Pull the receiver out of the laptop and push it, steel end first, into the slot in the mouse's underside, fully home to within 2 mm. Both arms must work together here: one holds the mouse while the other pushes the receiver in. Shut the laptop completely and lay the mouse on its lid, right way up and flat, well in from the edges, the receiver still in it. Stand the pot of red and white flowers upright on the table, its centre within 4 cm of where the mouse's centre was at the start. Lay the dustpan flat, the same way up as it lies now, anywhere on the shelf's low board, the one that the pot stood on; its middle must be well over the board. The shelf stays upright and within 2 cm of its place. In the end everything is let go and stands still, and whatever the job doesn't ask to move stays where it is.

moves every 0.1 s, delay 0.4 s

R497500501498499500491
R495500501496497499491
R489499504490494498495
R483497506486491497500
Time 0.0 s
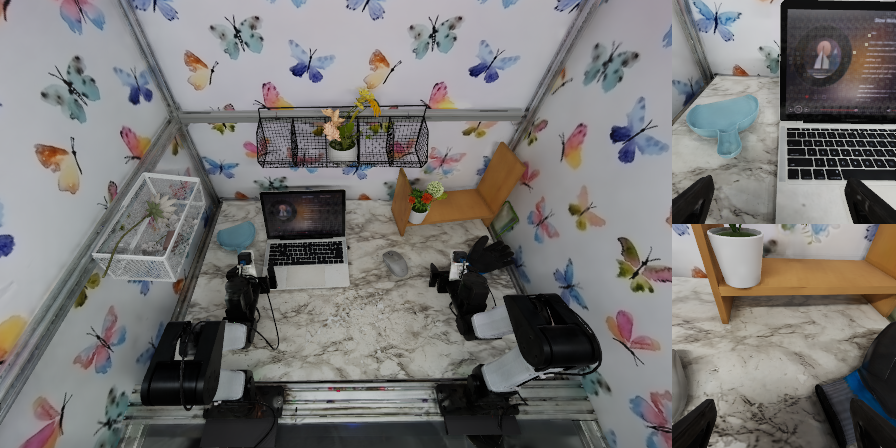C551 R594700374504532595600495498093 L439691370495525597600500505093

R477499507481487496500
R473508503476485495500
R473517498471484494500
R472520495470484494500
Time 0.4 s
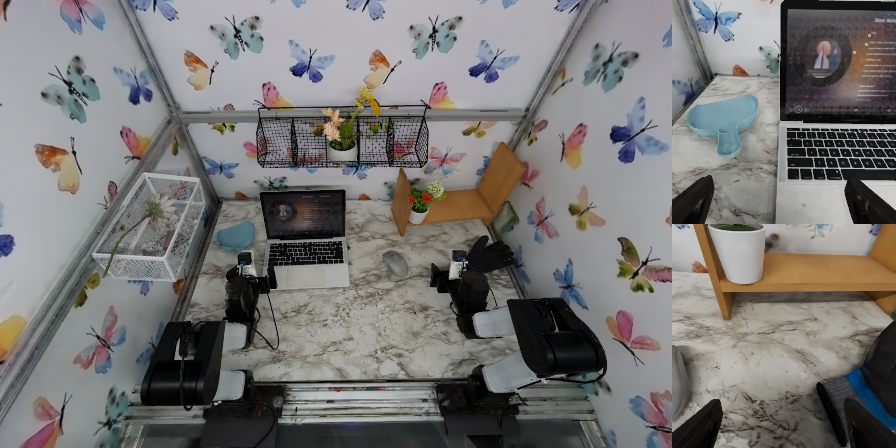C551 R593698376502536593600494501085 L439691370495525597600500505093

R472518493470484494500
R472517492470484494500
R473518491469484494500
R474519490469484494500
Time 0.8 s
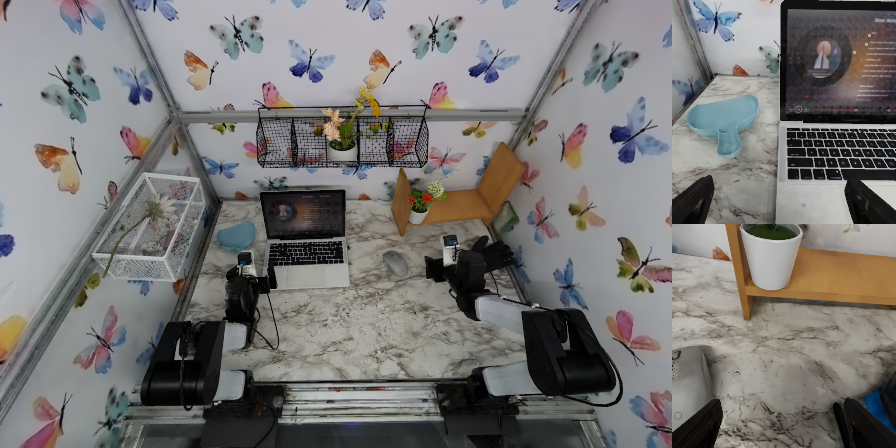C551 R586695380492552585598491515085 L439691370495525597600500505093

R473519488470484495500
R472518488471484495500
R471520487474486496500
R472520486478488496500
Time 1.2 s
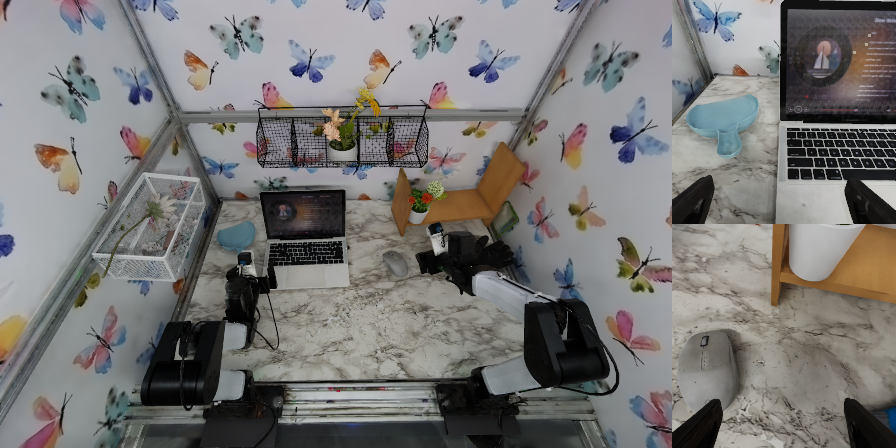C551 R579695383485568572595491529085 L439691370495525597600500505093

R476519485482491497500
R482516487486493498500
R485512490489495498500
R487509493491495499500
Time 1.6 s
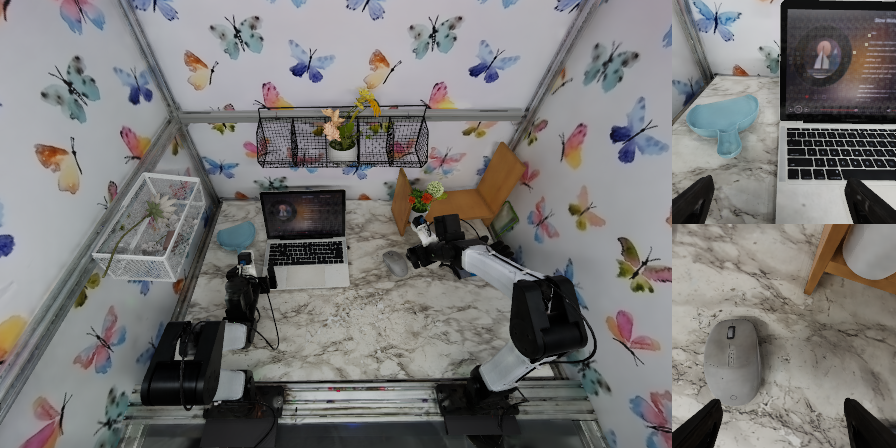C551 R571697385480582553590494543085 L439691370495525597600500505093

R487508494492495499500
R488507495493496499500
R488507495493496499500
R488507494493496499500
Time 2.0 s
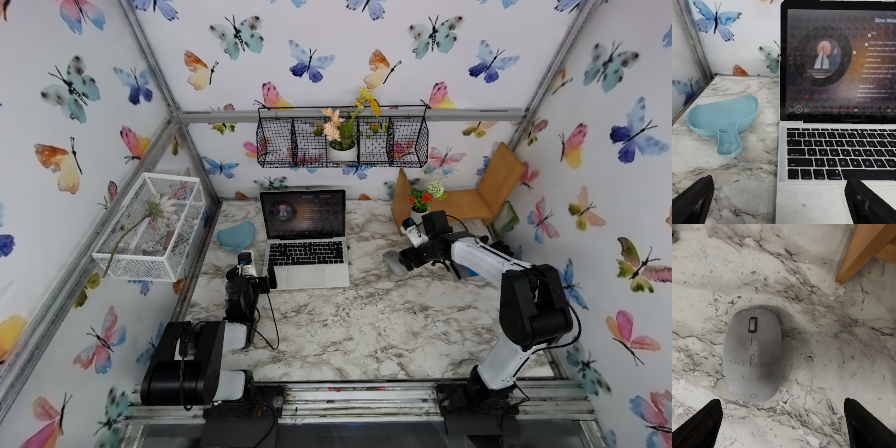C551 R566701383479588543588497548085 L439691370495525597600500505093

R490506495494497499500
R493506494494497500500
R495505494495498500500
R495504494495498500500
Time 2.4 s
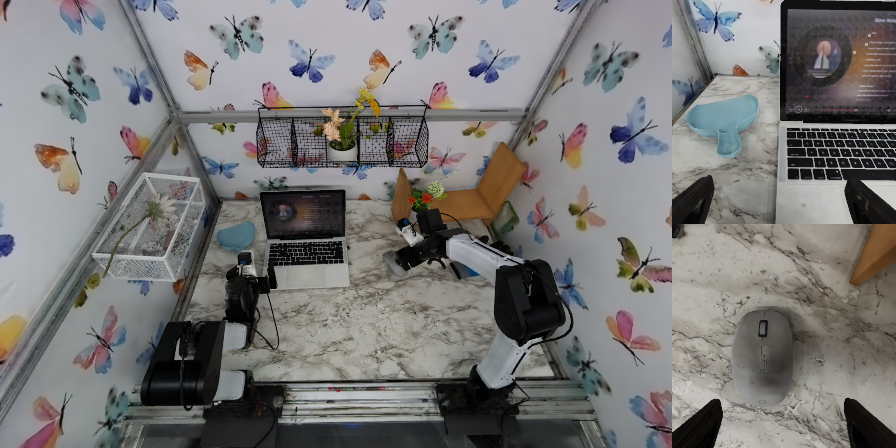C551 R563702383479589540586498550085 L439691370495525597600500505093

R496504494496498500500
R496504495496498500500
R496503495497498500500
R497502496
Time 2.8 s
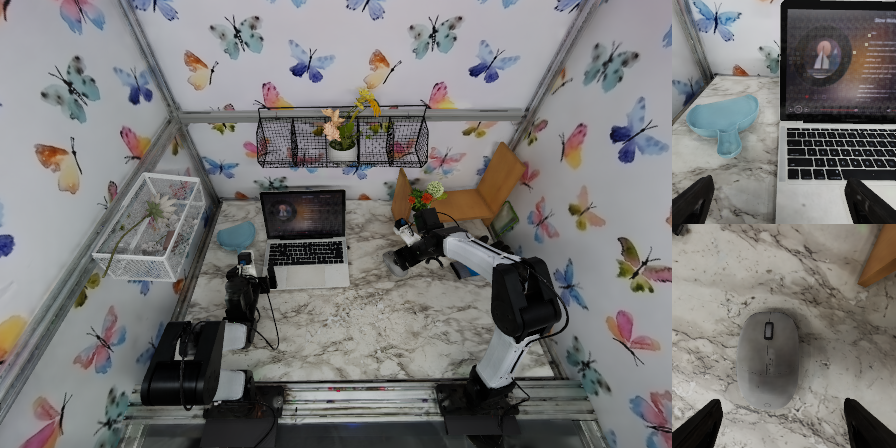C551 R562703383479590538586499551085 L439691370495525597600500505093

R498501498
hold
hold
hold
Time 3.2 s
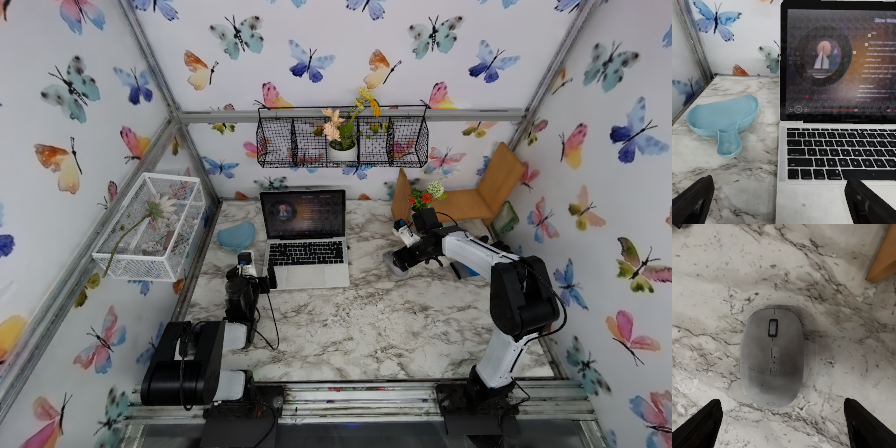C551 R561703382478591535585500552085 L439691370495525597600500505093

R498503501500501500500
R496507501
R493517501500503500500
R492525503501504500500
R494531504501505500500
R499536504500505499500
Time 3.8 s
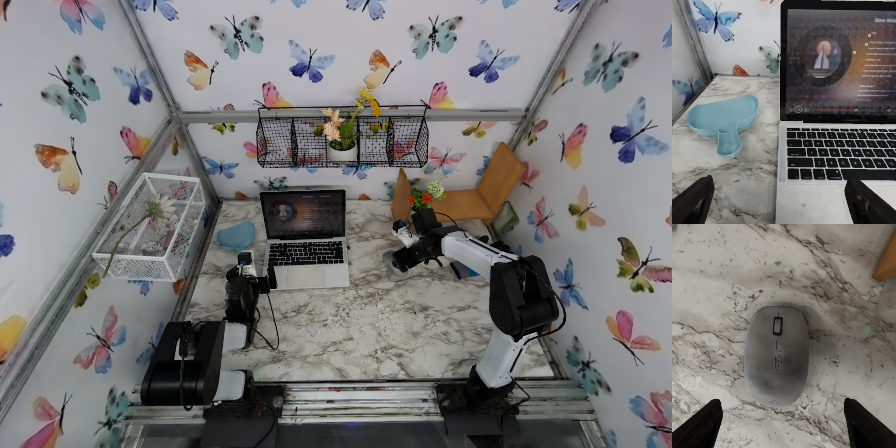C551 R561704382478592534585501553085 L439691370495525597600500505093

R502530505501505499500
R503523505502505500500
R503514504503504500500
R503509503503504500500
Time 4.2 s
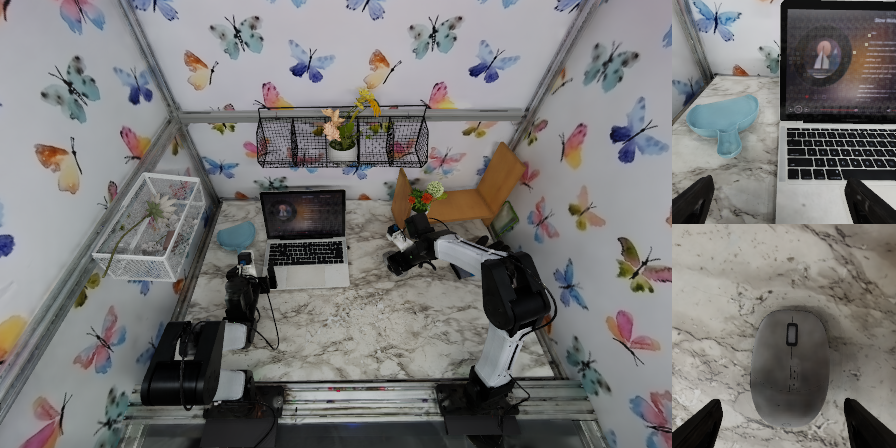C551 R557711382478592532584502554085 L439691370495525597600500505093

R503507502502504499500
R504506500501504499500
R504506499500503499491
R504506498500503499491
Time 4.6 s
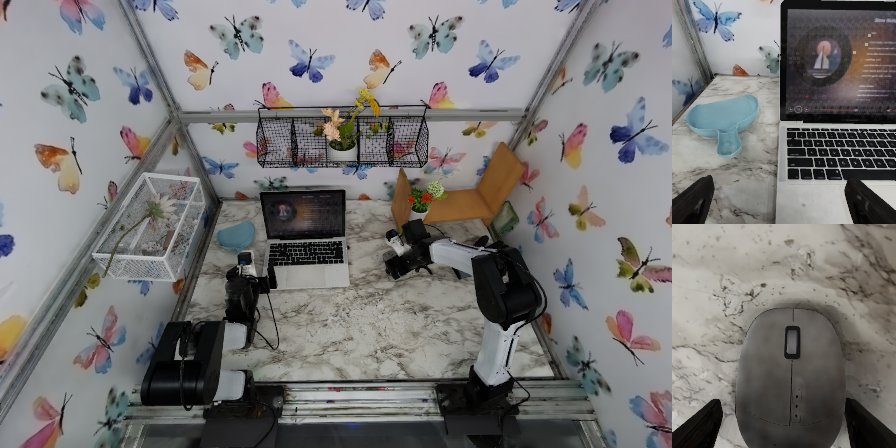C551 R557717383478592533585502553085 L439691370495525597600500505093

R504507498500503499482
R504506498499503499482
R503503499500502499482
R501501500500501500482
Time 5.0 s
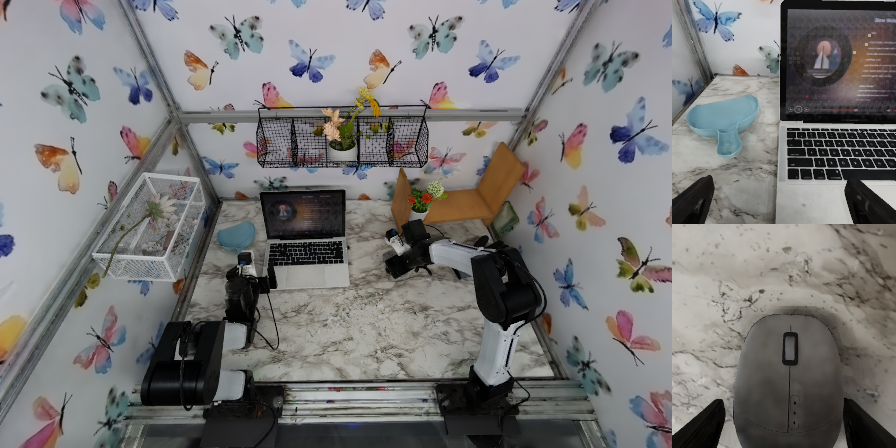C551 R557717384478591535585501552079 L439691370495525597600500505093

R501501499500501500491
R501501499500500500491
R500499498500500500491
R499497497
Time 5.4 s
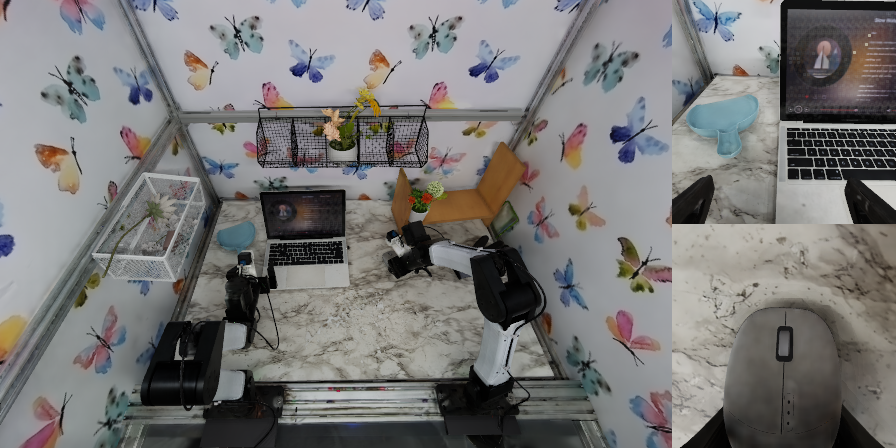C551 R557718383479591535586501550062 L439691370495525597600500505093

R498494495499505500490
R496492492499509500490
R495492490499516500490
R495492490500521500490
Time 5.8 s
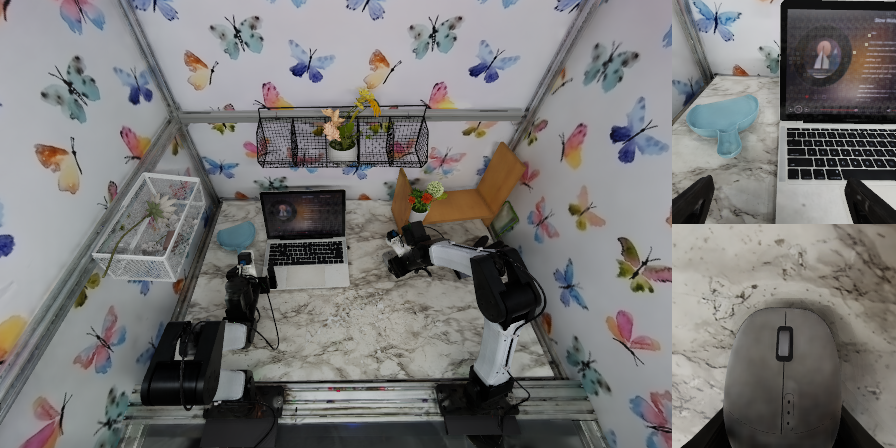C551 R557718383479591535587501550062 L439691370495525597600500505093

R497492490500525500490
R499492492500527500490
R501492492500529500490
R502492492500530500490
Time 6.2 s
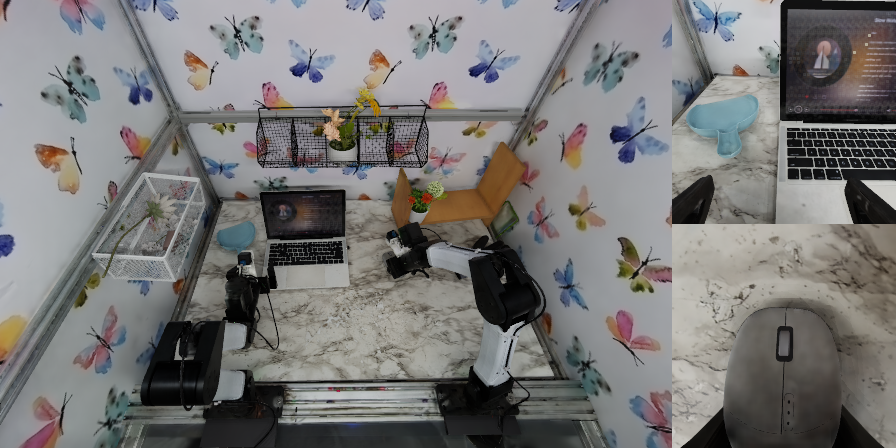C551 R556718382484592537592500539062 L439691370495525597600500505093

R503493492500528500490
R504493494500526499490
R503496495500519499490
R502498497500513499490
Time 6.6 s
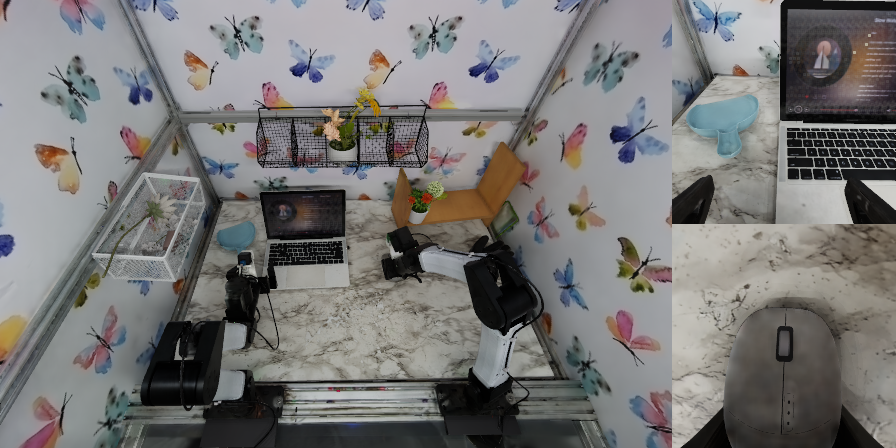C551 R553718380492591540598501519062 L439691370495525597600500505093

R503499499500508499490
R503500500500505499490
R503501500500503498490
R502501500
